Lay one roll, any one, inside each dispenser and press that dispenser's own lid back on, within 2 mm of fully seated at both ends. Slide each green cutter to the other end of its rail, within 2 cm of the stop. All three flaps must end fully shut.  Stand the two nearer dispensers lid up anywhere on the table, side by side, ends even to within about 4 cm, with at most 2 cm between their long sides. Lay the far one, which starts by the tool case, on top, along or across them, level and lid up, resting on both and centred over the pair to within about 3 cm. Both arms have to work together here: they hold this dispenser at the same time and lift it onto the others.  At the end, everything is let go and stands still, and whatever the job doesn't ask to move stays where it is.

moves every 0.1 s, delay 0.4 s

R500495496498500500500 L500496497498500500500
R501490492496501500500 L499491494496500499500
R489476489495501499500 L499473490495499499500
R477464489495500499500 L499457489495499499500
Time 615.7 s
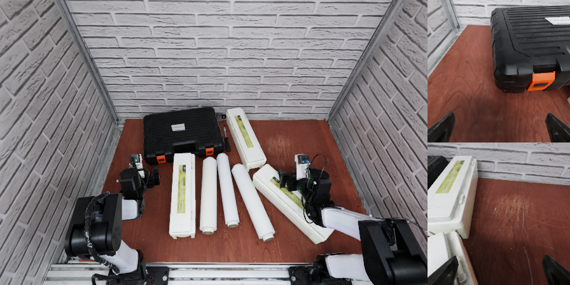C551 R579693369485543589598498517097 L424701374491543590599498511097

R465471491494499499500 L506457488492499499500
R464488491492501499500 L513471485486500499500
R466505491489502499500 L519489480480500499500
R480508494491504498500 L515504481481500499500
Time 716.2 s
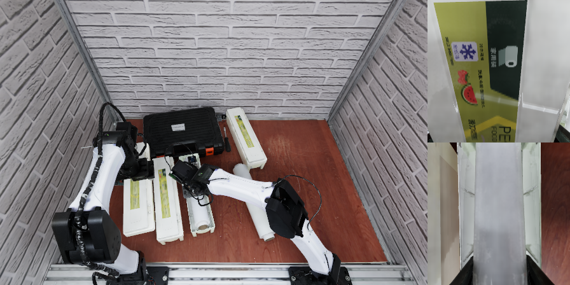C551 R480705355487590542598504521055 L430676346498600509597500523088

R509499487493498496490
R509499487493498496490
R509499487493498496490
R509500487494498496490
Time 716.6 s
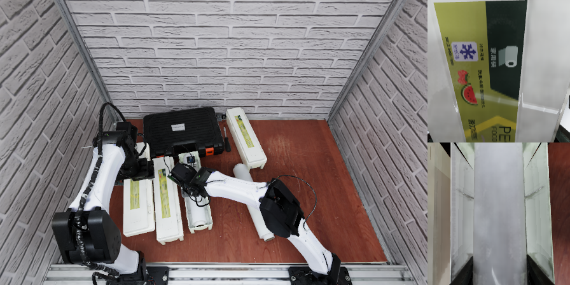C551 R479707356488589545598504520055 L430676346498600509597500523088

R509500488495499496490
R508500490496499497490
R507500493497500497490
R504500496
R502499499
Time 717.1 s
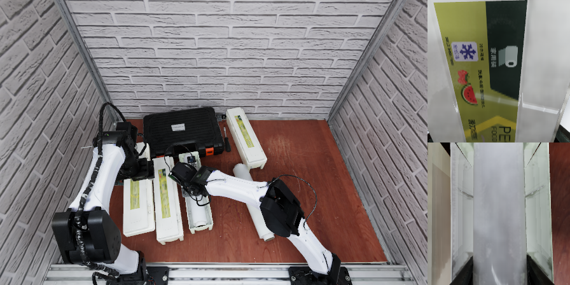C551 R480707355488590542598503521055 L430676346498600509597500523088

hold
R499498502
R499498502
R498498502
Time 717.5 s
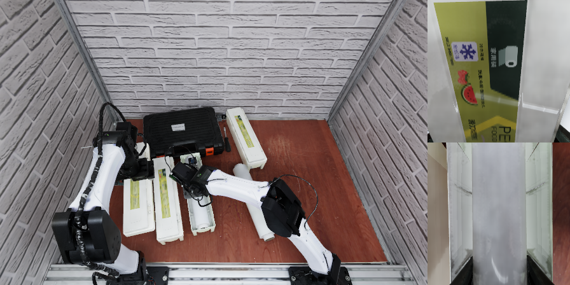C551 R482707353490592538598501521055 L430676346498600509597500523088

R498498503
R498498503
R497498503
R497498503
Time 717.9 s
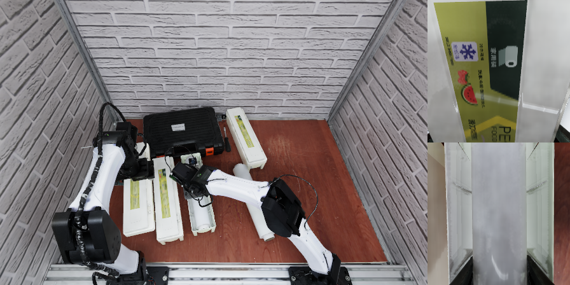C551 R483707353491592538598501521055 L430676346498600509597500523088

R497498503
R498498502501500501514
R498499502
R500491501501500500500
R501484501501500499492
R501470501501499499492 L506502502501499500490
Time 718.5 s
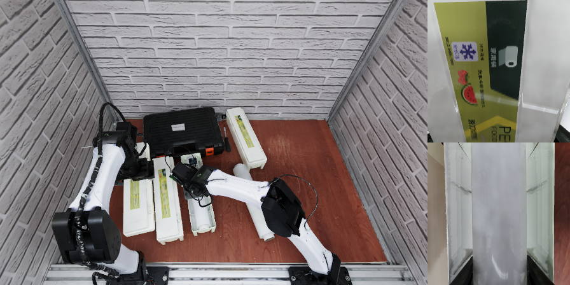C551 R483707353491593537598501521056 L430676346498600509597500523088

R500459503502499500495 L511505504
R499457505504499501500 L513506504
R502457514506498503500 L522509506
R507458521508498503500 L528513508
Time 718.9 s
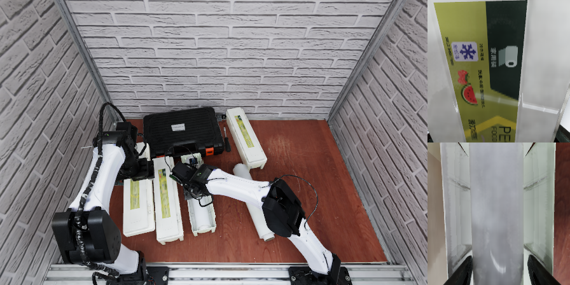C551 R484704351493594534598500521059 L430676346498600509597500523088

R509458527509498504500 L531514509
R514463537511497506500 L533516509
R519470543513497507500 L534516510501497500490
R522478545513497506500 L535516510501497500490
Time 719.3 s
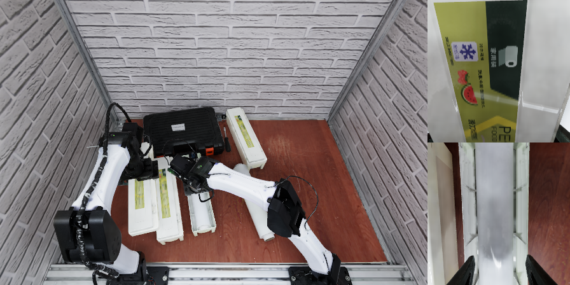C551 R485695351494594533598498521059 L436678347498600510597499522088

R520483546513496506500 L534516509501497500490
R517486547514495506500 L532516509500497500490
R517487545514495506500 L531515508
R518485546514495506500 L527513508
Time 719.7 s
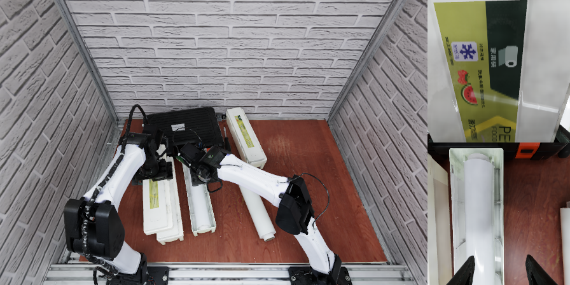C551 R494688359493593537598499521059 L448683349499600509598499521088

R517482548514495506500 L524509508501498500490
R517482548514495506500 L520505508
R518483548514495505539 L517502508
R519485547513495505539 L514499508503499500490
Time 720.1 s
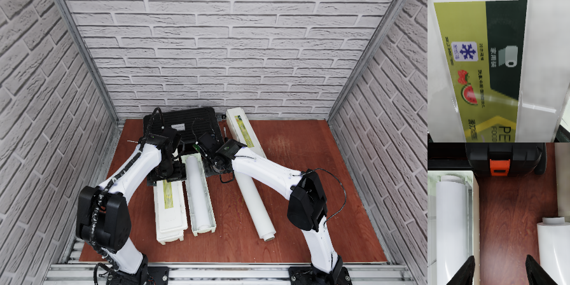C551 R504688369492591541598499521059 L458689351499600507598500521088

R518485547513495504521 L512498508
R518486548513496504500 L508497507
R518487549512496504500 L506497506
R517490549511496503500 L504496506
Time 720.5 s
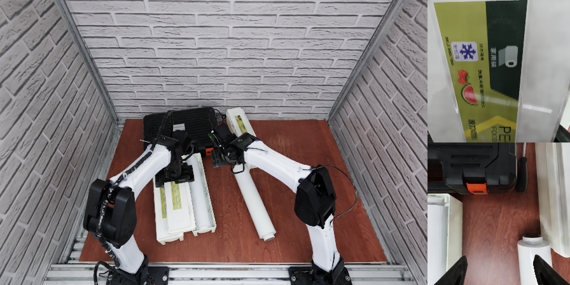C551 R514687380490589545598500522096 L463692351499600506598500522088

R516492551510496503500 L504496506
R514496555510496502500 L504496505
R513502554509496501500 L504496505
R515506553507496500500 L503496504
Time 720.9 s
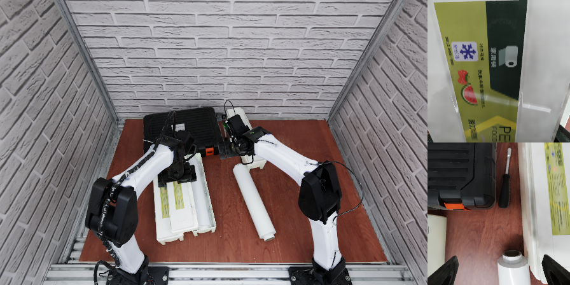C551 R523686391488587547597501522097 L464692352499600506598500522088

R515505550507496500500 L502498502
R513504546506496500500 L500499501
R509504535506497499500
R506504531505497499500
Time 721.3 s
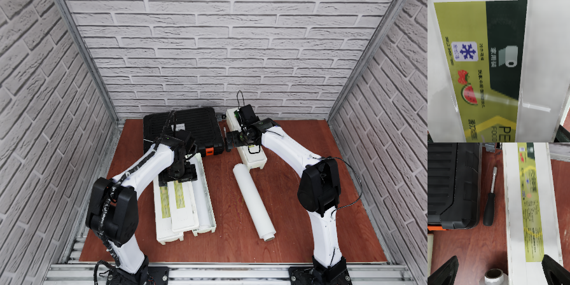C551 R530686403487586550597502522097 L465691353499600508598500522088

R506505528505497499500
R505504528505497500500
R505506526505498499500
R507505525505498499500
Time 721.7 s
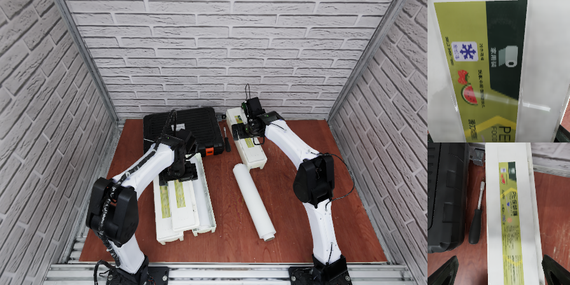C551 R535686413487585550598502522097 L465691353498600508598500522088

R504505522505498499500
R503505521506498499500
R503504522506499499500
R503504524507499500500
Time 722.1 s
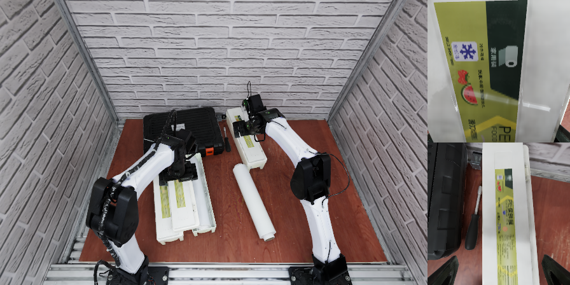C551 R536686417486585550597502523097 L465691353498600508598500522088

R504503524507499500500
R503504521506499499500
R501503520506499499500
R500503518506499499500
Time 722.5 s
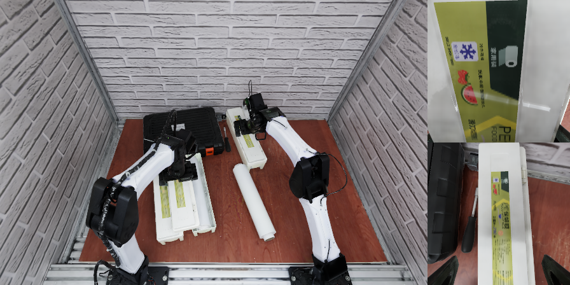C551 R537687418486585551597502523097 L465691353498600508598500522088

R501504516506499499500
R500504516506499499500
R500504516506498499500
R500504515506499500500
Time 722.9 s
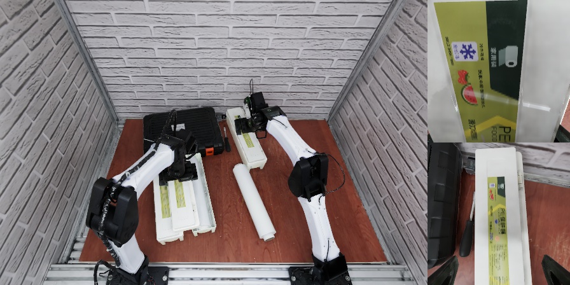C551 R538686420486585551597503523097 L465691353498600508598500522088

R500502513505499500500
R500499510505500501500
R499499506503500500500
R499500503
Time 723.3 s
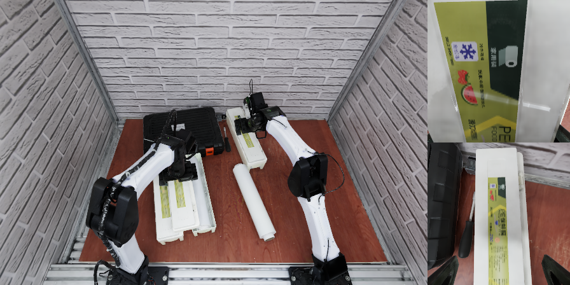C551 R538688421486584552597502524097 L465691353498600508598500522088

hold
hold
hold
hold
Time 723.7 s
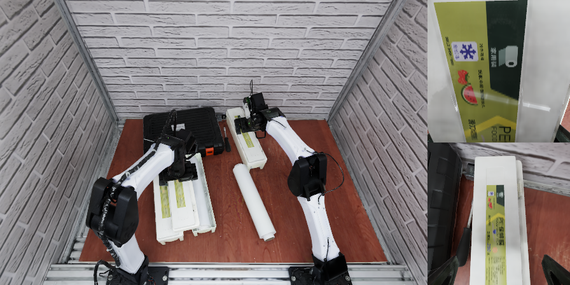C551 R538688424485582555597501525097 L465691353498600508598500522088

R501498500
R501498500 L508500501499500503490
R500498500 L516500502498499505490
L527500504498499506490
L529501503498499507490
R501501498 L525501502498498507490
R501502498 L515501501499497506490
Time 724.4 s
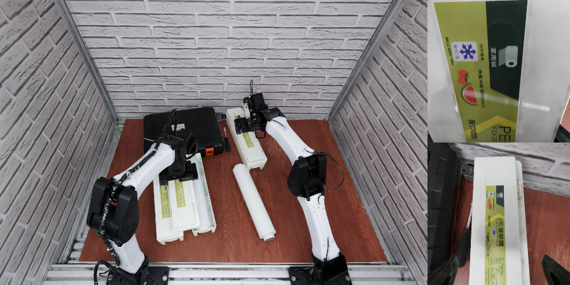C551 R538688424485582555597501525097 L467691354497600508598501522088

R501502498 L508505500499497505490
L504508499499497504490
L504510500499498503490
L505510500
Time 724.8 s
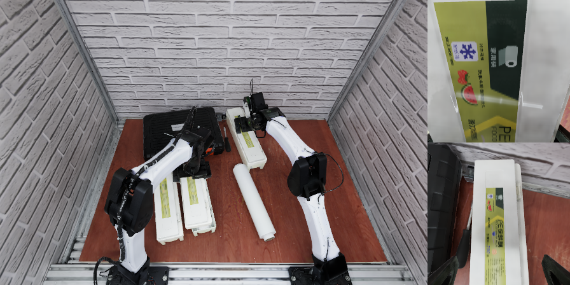C551 R538687424485582555597501525097 L478691356493599507598506520088

L505508501
L504508502501500501490
L502508502
L501510501
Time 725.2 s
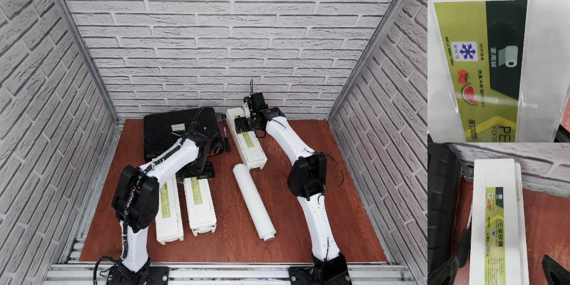C551 R538687424486582555597501525097 L480693356490599505597509521088

L499511499
L498511497
R499498500 L498510496
R499497500 L498507497
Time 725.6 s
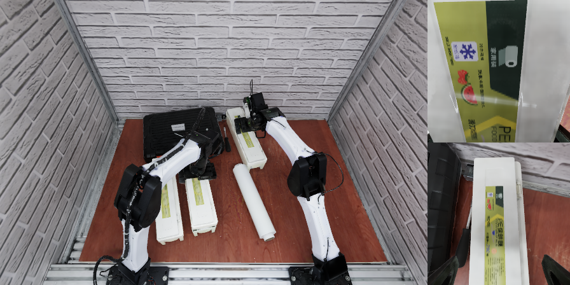C551 R538688424486583555597501525097 L481694357490599506597508521088

R500497500 L498507497
R500497501 L498507496
R500497501 L498507496
R499497501 L498506496
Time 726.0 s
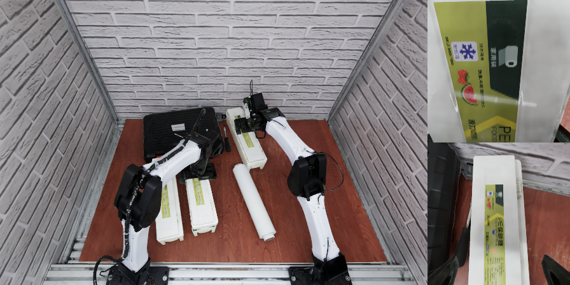C551 R538688424486583554597500525097 L481695357491599507597508521088

R499497501 L498504498
R499497501 L499502500
R500497502
R500497502
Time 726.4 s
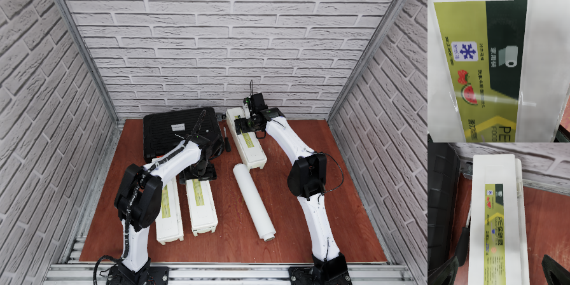C551 R538689423486583554597500525097 L481697356489599506597509521088

R500497502
R499497501
hold
hold
hold
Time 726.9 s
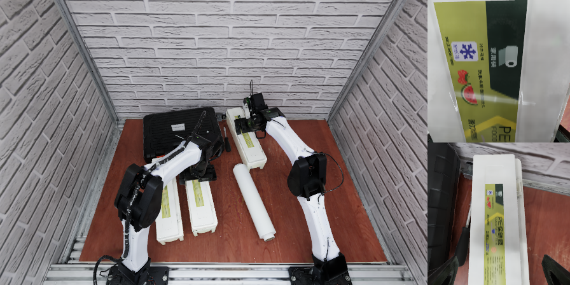C551 R538688423486583554597500525097 L481697356489599506597509521088

L500501500
L500503500
L500505500
L499506499
L500506500
L500505501
L501504502
L501505502
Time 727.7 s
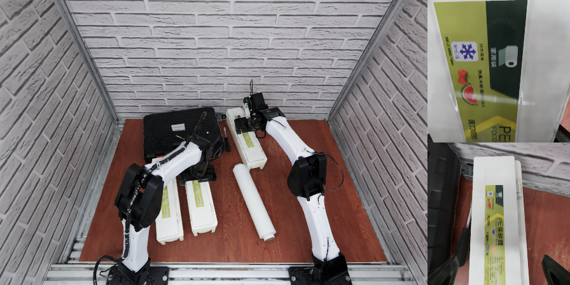C551 R538688424486583554597500525097 L481698356489599506597510521088

L500504502500500498490
L500504502501500497490
L501504501501500495490
L502504500501500492490
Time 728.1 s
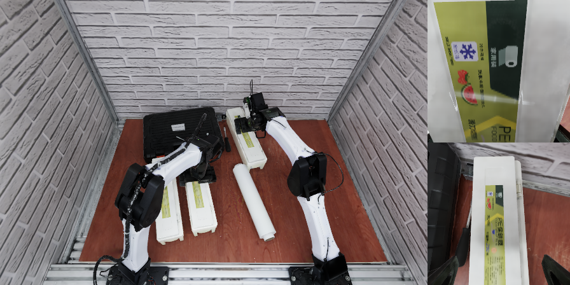C551 R538688424486583554597500525097 L481700356489599506597510521088

L501504499500500491490
L500506498500501491490
L499510494498501494490
L497514491496500497490
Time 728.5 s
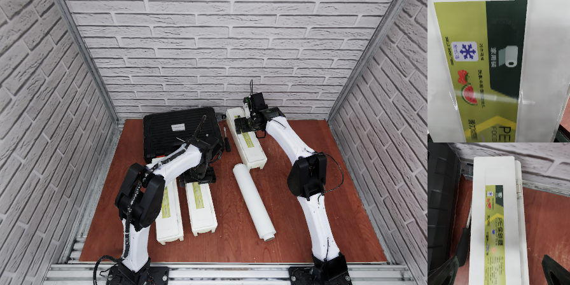C551 R538688424486583554597500525097 L480702356491599507597508522088

L493526484490500502490
L490539476485500505490
L486550469481501507490
L486549469481500507490
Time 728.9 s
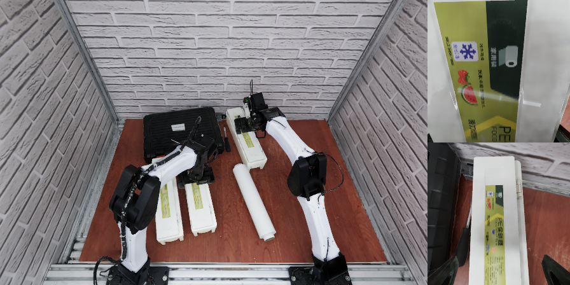C551 R538688424486583554597500525097 L480702356497600508598501522088

L486545469481500507490
L487543471482500507490
L487542471483500506490
L487541471483500506490
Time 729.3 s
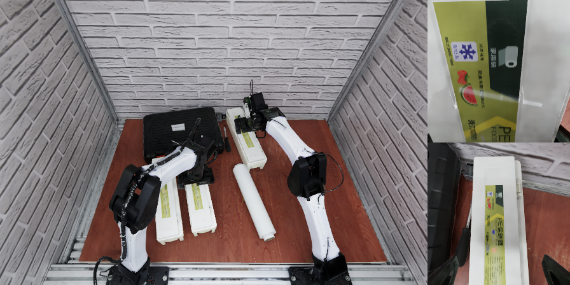C551 R538688424486583555597501525097 L480703356497600508598501522088

L493523483490500503490
L498507495497500500490
L499503497498500499490
L500499499500500498490
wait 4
L501493498499501499490
L501485498
L493482498500500500490
L485480497
L482480496
L480480495500499500490
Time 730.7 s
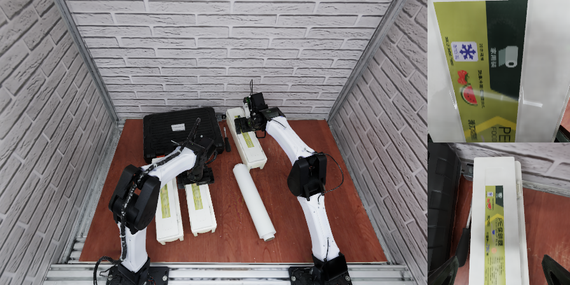C551 R538688424486583555597501525097 L480703356497600508598501522088

L487481495
L495481496
L499481498
L500481498
L500485499
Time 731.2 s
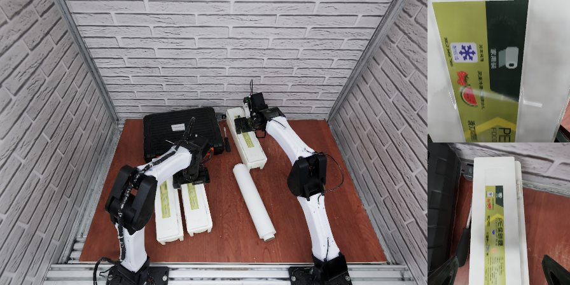C551 R538688424486583555597501525097 L475703356496600506597502523088

L500489499503501499490
L501493500503500498490
L501498501503500498490
L502500502
L502502501
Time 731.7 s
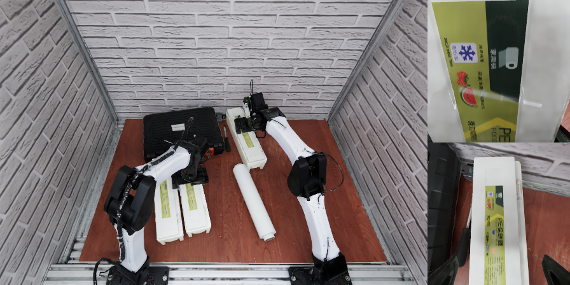C551 R538688424486583555597501525097 L474703355496600506597503523088

L501501501
L501501501
L502501501
L502501501
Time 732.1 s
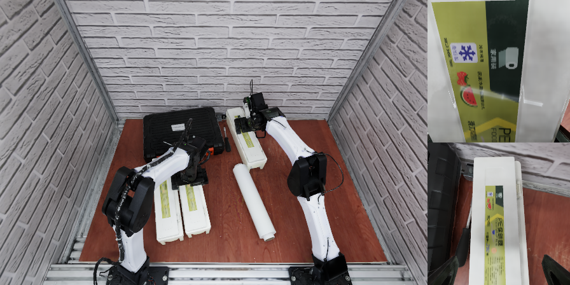C551 R538688424486583555597501525097 L474703355497600507597501523088

L501501501500501500490
L501501500
L500493500499500501514
L499485500499500501508
L498476502500500501505
L498469505
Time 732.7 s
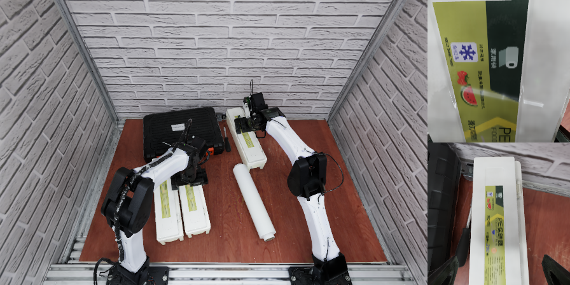C551 R538688424486583555597501525097 L474703355497600507597501523088

L498477505502500502500
L496486504502500502500
L494496501501500503500
L495497501
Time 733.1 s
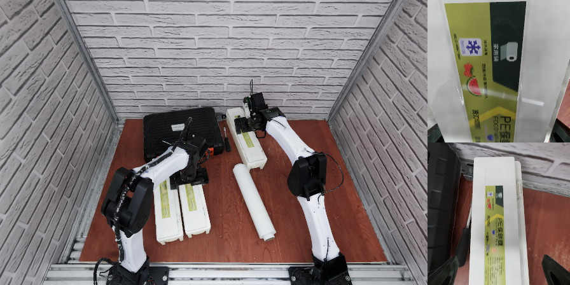C551 R538688424486583555597501525097 L474700355497600506597502523095

L495497502
L496497501
L496497501
L496497501
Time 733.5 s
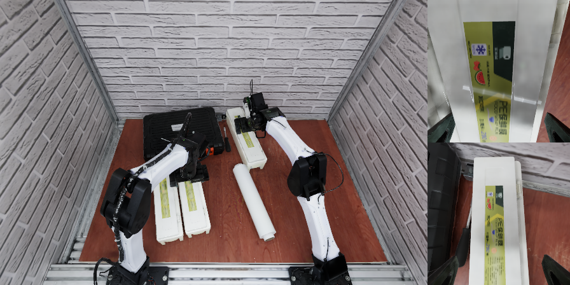C551 R538688424486583555597501525097 L474698356496600508597502523095

L496497501
L497497501
L498497501
L499498502
L500498502
L501497502
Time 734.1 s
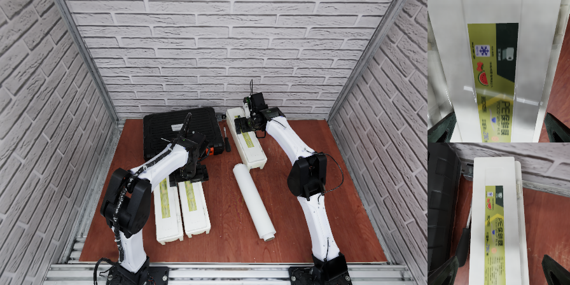C551 R538688424486583555597501525097 L473698355495600508597503523095

L501498502
L501498502
L501498502
L501498502
L501498501
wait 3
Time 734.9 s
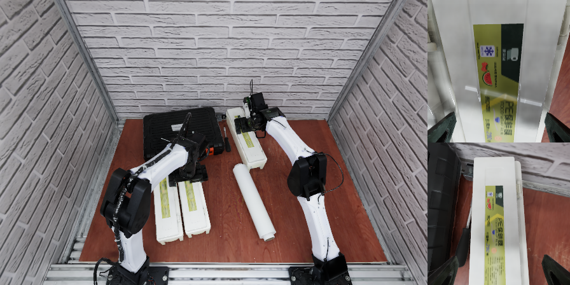C551 R538688424486583555597501525097 L473697356494600508597504523095

hold
R499506502501500501500 L500500500500500500471
R498512504 L500500500500500500471
R498521503 L499500499500500501486
R499525501 L499501499500500501495
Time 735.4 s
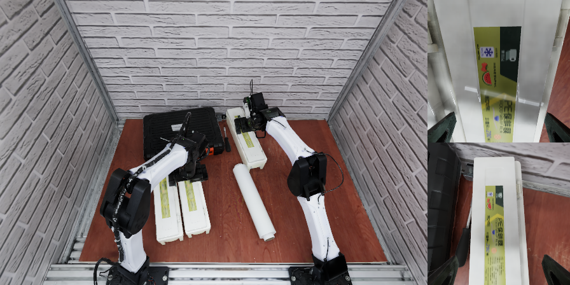C551 R538688424486583555597501525097 L473697356494600508597503523095

R498529500 L498498497498500506495
R498525499 L497496496497500512495
R498515501 L497494497496500518505
R498510501502500501500 L500495498495500522500
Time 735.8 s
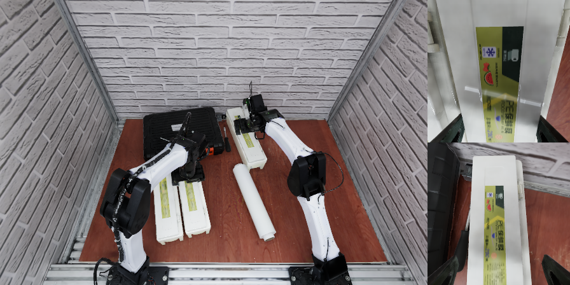C551 R538693425486582555597501525097 L473697356494599508597504523071

R498500501 L502497499495499520500
R498497500 L501498500496498517500
R499498498 L499500499498498511500
R499498497 L499501499499498506500
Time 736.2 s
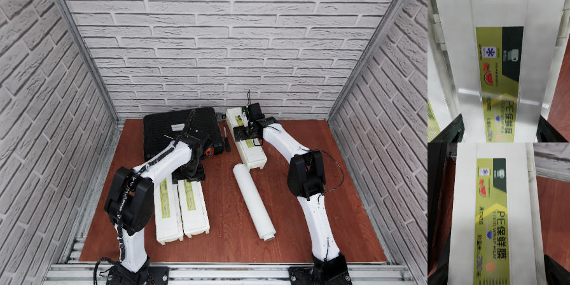C551 R538702424486584553597500524097 L473694356481598505596517521071

R499496497 L499503499499499504500
R499496497 L500503499499499503500
R500496496500500500479 L500501499500499499521
R500496497500500500479 L501498499501499496521
